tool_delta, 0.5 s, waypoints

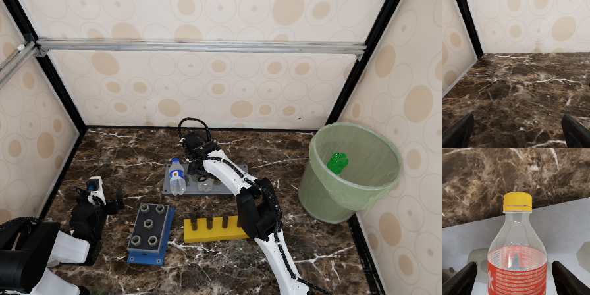R -30 821 578, 9 90 43, 98 0 -20, 85. L -383 781 467, -13 20 97, 99 7 11, 95. Camera 881, 2 76 65, 100 -3 0

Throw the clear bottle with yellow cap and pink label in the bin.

R497501507501498499499 L500500500
